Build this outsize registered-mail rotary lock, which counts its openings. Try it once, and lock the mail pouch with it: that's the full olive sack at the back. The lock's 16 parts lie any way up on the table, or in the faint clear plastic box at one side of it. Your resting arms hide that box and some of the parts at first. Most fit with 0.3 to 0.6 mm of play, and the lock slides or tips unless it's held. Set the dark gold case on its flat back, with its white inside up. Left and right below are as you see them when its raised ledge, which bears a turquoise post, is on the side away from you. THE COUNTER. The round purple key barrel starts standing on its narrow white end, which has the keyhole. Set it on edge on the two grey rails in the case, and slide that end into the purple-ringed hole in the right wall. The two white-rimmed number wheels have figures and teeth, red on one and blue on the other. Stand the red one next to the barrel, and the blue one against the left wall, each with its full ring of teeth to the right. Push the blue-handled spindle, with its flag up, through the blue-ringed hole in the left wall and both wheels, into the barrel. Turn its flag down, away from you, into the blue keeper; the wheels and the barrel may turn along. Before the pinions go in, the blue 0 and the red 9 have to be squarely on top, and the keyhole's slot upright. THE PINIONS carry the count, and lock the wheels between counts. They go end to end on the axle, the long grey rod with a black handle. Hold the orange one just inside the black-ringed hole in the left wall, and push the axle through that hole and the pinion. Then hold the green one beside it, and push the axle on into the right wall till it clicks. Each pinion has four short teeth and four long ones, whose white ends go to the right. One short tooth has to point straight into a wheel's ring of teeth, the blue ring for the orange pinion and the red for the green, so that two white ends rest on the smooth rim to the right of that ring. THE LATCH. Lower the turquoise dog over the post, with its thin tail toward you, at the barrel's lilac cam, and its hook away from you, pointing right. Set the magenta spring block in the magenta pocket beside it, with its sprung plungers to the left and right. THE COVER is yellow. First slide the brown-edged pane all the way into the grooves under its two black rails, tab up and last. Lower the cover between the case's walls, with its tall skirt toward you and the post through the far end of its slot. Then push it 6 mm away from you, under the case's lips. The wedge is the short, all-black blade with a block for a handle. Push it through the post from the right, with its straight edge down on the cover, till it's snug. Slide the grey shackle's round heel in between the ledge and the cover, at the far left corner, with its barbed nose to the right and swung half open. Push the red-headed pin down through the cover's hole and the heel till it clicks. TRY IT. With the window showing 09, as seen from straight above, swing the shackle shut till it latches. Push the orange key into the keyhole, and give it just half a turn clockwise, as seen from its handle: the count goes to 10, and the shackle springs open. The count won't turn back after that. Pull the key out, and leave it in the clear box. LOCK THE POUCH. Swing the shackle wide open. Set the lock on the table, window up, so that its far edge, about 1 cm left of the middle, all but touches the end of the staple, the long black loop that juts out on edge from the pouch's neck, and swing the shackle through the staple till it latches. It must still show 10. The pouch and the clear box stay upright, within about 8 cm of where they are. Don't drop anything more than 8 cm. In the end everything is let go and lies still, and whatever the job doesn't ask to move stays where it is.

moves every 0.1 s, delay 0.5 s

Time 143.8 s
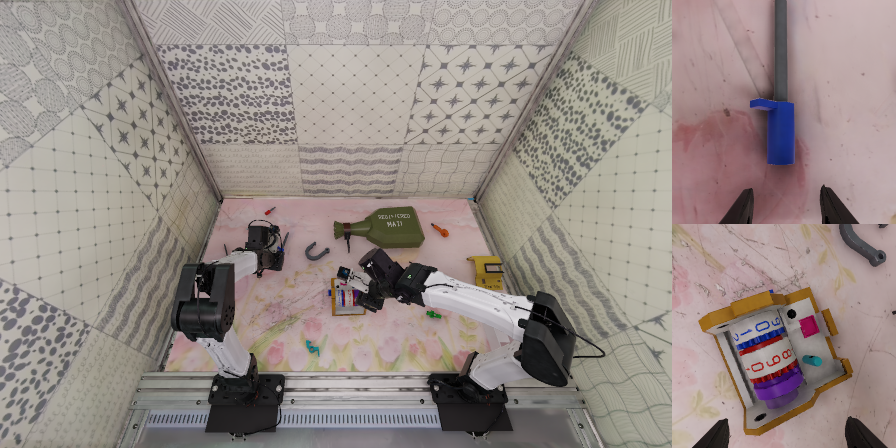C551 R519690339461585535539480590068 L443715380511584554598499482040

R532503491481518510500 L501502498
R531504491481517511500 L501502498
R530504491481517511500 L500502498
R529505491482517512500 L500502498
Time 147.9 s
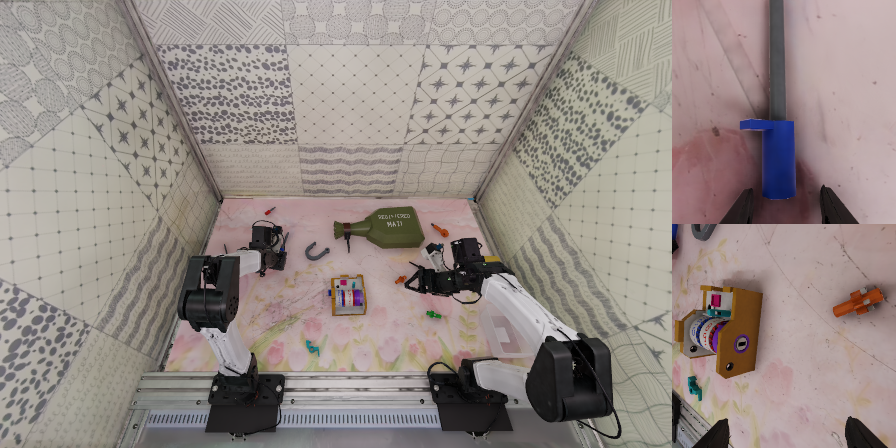C551 R557693341440576525580558517068 L444721382511584552598500480040

L500496509
L499496507
L499496507
L499496507
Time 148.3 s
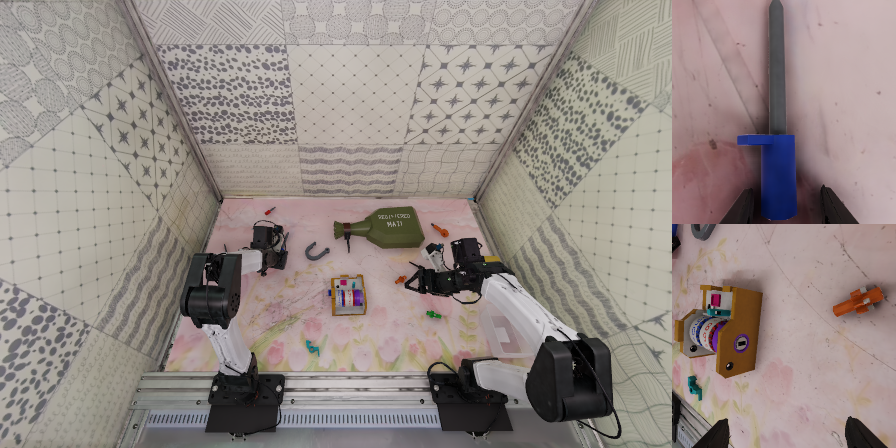C551 R557694341440576524580558517068 L444721385511583554598501480040

L499496506
L499497505
L499497503
L499497503
L499497503
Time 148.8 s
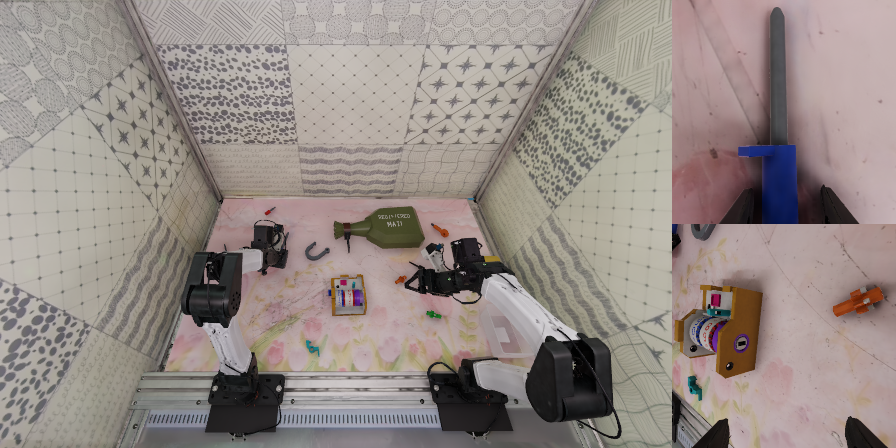C551 R557694341440576524580558517068 L445721386510583555598501480040

L500497502
L500497502
hold
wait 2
L500499500501500500460
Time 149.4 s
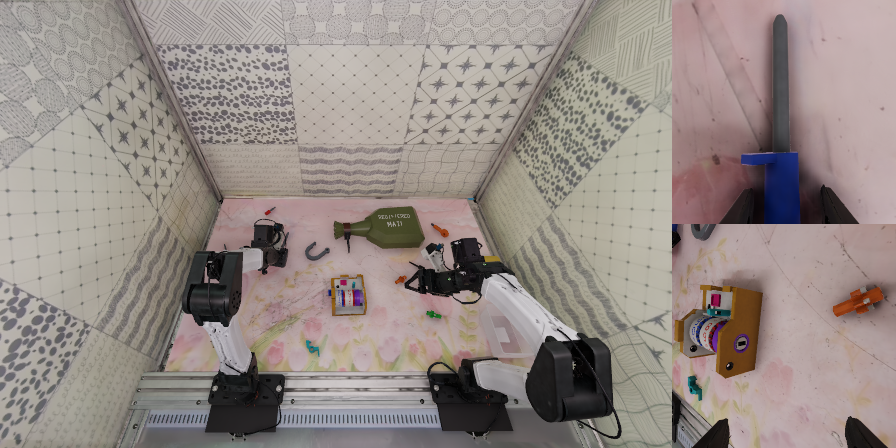C551 R557694341440576524580558517068 L444721387510583556598501481040

L500499500501500500460
L500499500500500500482
L500500499500500500483
L500500499500500500483
hold
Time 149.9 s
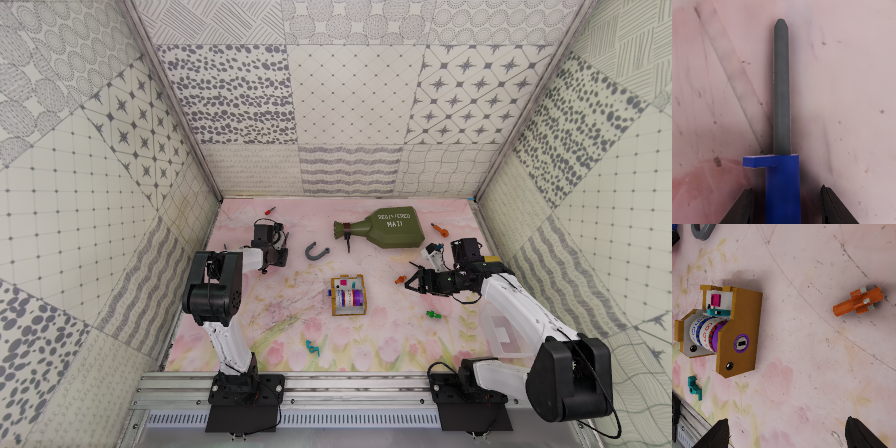C551 R557694341440576524580558517068 L444721387510582556598501481018

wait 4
R488504503494500496462 L500496500
R475507506488500491462 L500492500
R466509512484501487480 L500477500
R466509517484504484500 L500463500
R470510518486507481500 L501462493500507502490
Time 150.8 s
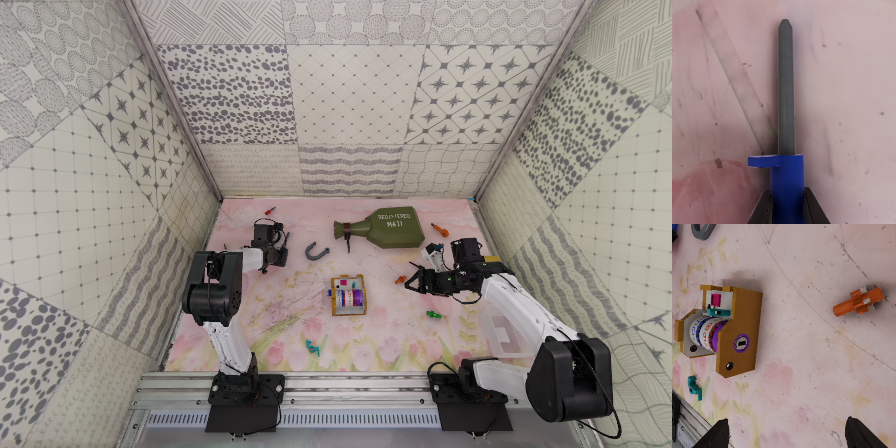C551 R557694341440576524580558517068 L444720387510582556598501481017

R471512516486507479500 L502470485500513504490
R471513515488507477500 L504487473497520506490
R472513515490507475500 L509499466494525506490
R473514514492507474500 L510504462494528506490
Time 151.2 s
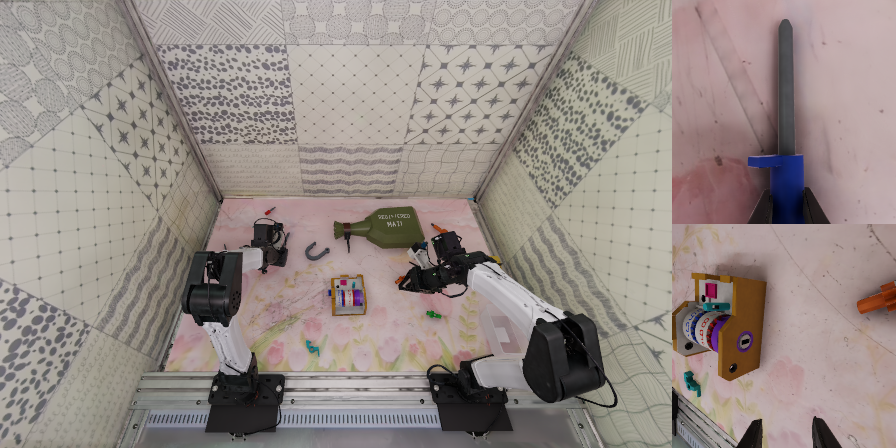C551 R547696343447584512585551514030 L444718387510583555598501481017

R473514513494507473500 L510504461495530505490
R474515512497506472500 L510502461497531505490
R476515511499505471500 L511500462498531504490
R489511506499505478500 L513500462499531503490
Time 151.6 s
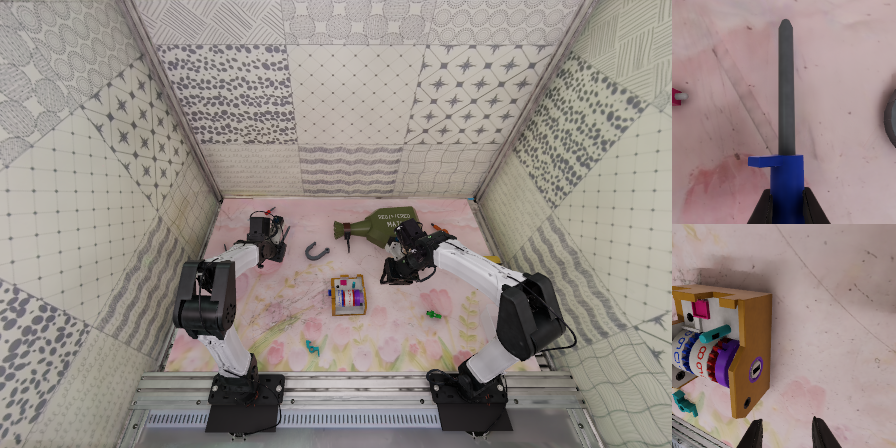C551 R534699348465594502593535509030 L445709384513582556595506468017

R503508502499505484500 L513500462500532502490
R514505497498505489500 L513500460501532501490
R513503500499505492500 L513500460501532500490
R508503502500504495500 L515499460502532499490
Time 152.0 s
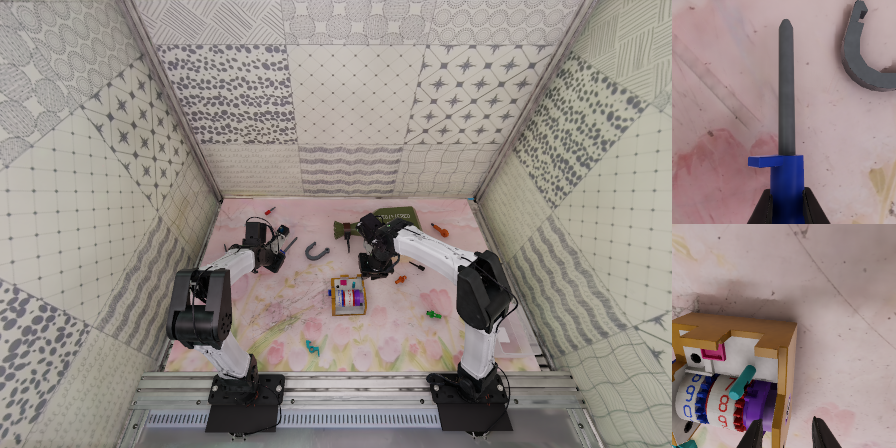C551 R520702353486599500599514508030 L447710375521585549583511445017

R506502503500503496500 L516499460503532498490
R504503503500502497500 L516500458504531497490
R503503502 L516499458505531497490
R502503501 L516499458506531496490
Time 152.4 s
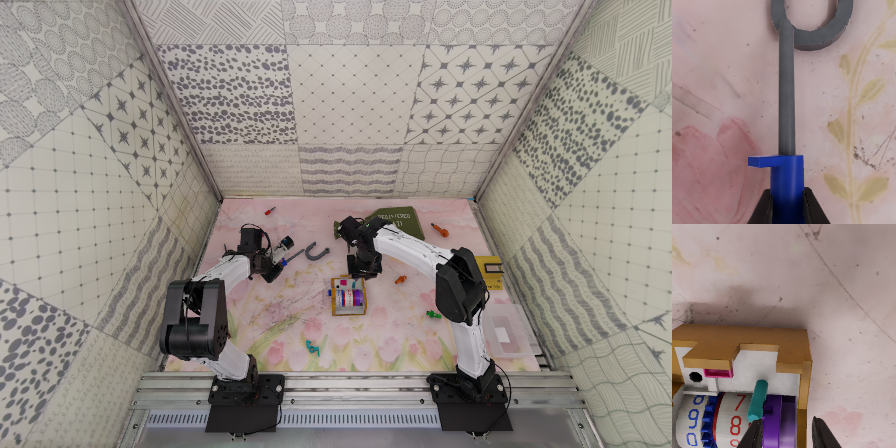C551 R519704352496600500600504507030 L449710365530585543564515425017

R501502500 L517498458507531495490
L517498457508530494490
L517498457509530493490
L521501463507525493490
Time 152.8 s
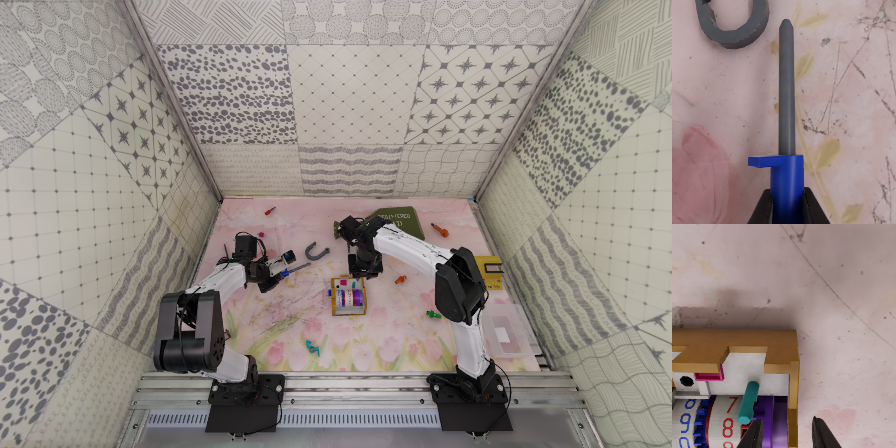C551 R520704353499600500600501505030 L451710356540584538542520411017

L524505471505520493490
L524505478502515493490
L522505485501510494490
L520503491501507494490
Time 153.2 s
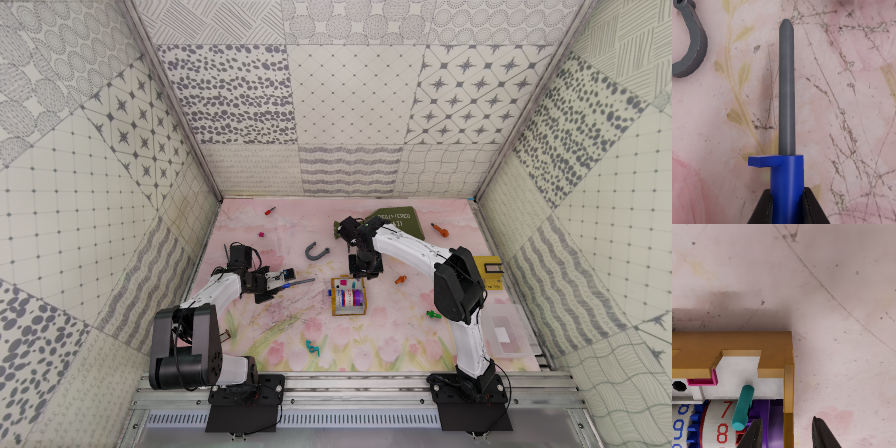C551 R521704353500600500600500504030 L453710347549580534518528406017

L518504492500505494490
L516504492499503494490
L515505492498502494490
L515506492497502495490
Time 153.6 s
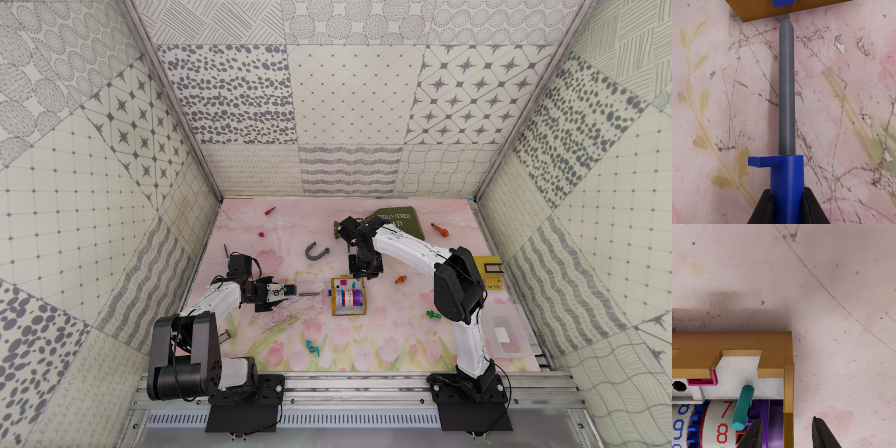C551 R521704353500600500600500504030 L457712341555578530505532406017

L514506492496502495490
L511506492496501495490
L508506491495501496490
L506505490495501496490
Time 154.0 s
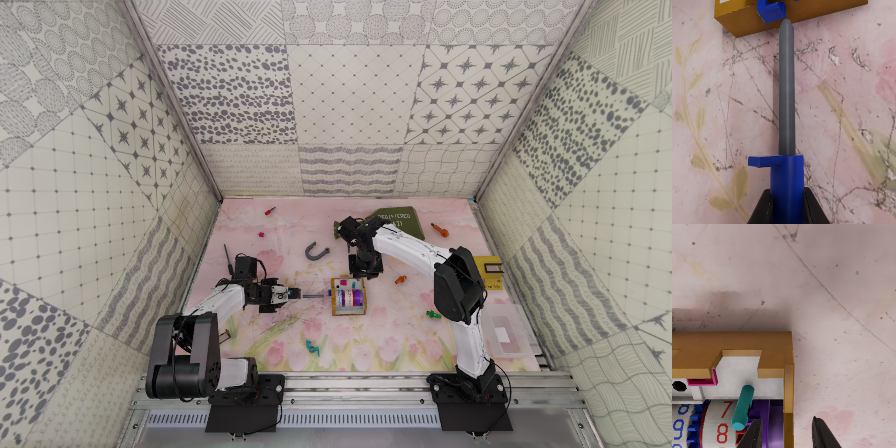C551 R521704353500600500600500504030 L461713341556577531502536407017

L506504490495501496490
L506505490495501496490
L506505489495501496490
L506504490495502497490
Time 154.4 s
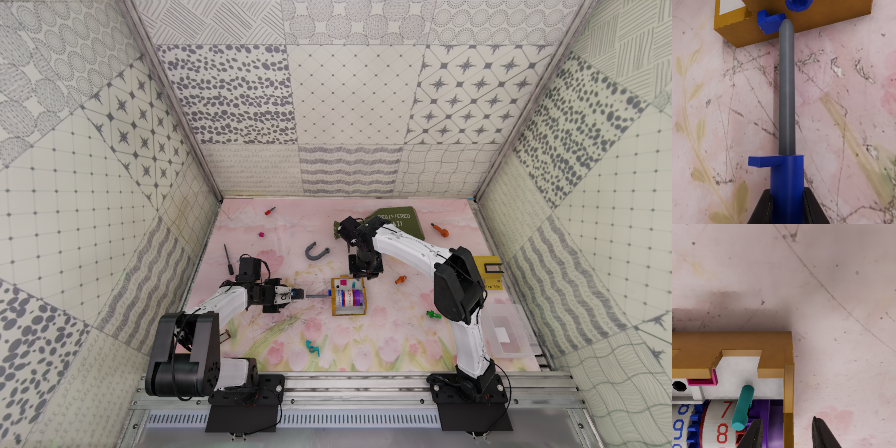C551 R521704353500600500600500504030 L462714342557576531502537407017

L505501493497502497490
L504500495497501498490
L502499496
L501500498
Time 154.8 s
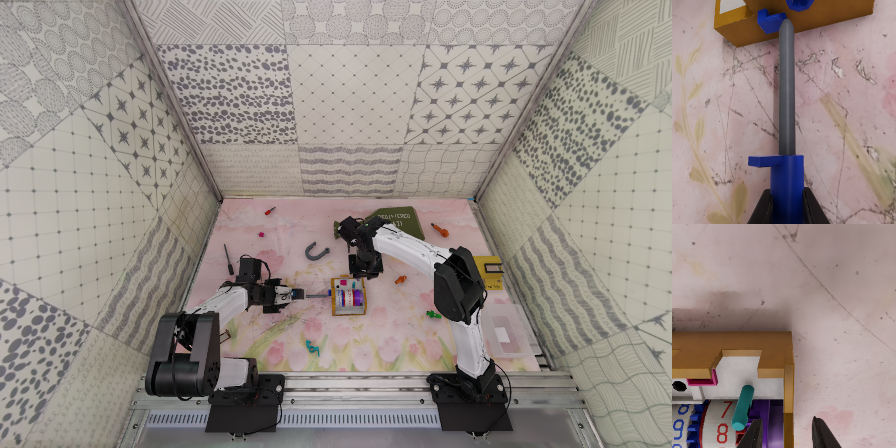C551 R521704353500600500600500504030 L463715341557576531503535407017

hold
hold
hold
L500499502
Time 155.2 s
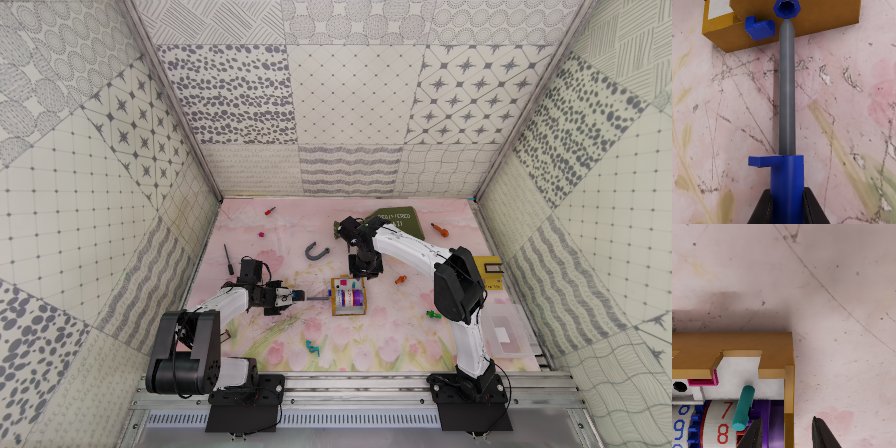C551 R521704353500600500600500504030 L464715340559575528503533406017

L500498502
L500498502
L499498502
L499498502
L499498502
L499498503
L499499502
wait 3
R500507500
R501513501
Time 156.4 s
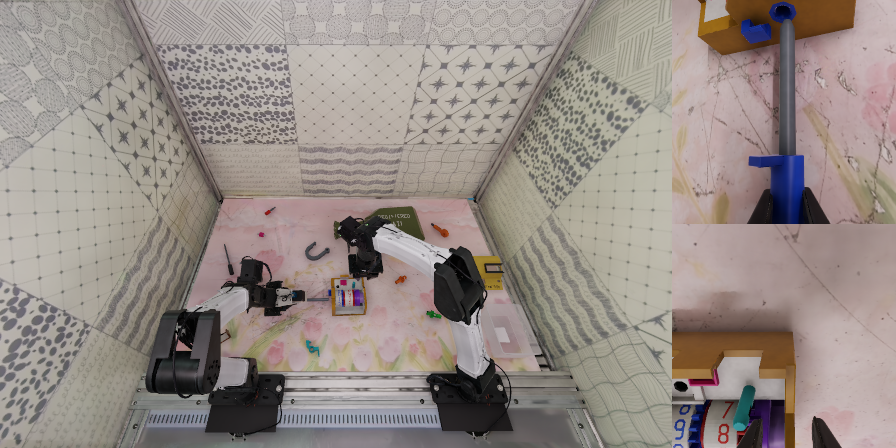C551 R521704353500600500600500504030 L464715339560575527503532405017

R502517501
R501516501
R500511502
R499511501
R499511500
R500513499
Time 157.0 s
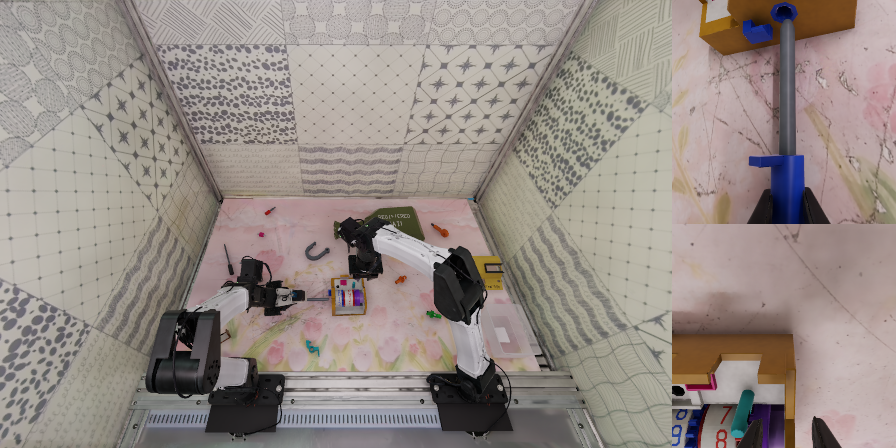C551 R521706353500600500600500504030 L464715339560575527503532405017

R500512500
R500511500
R500510500
R501508499
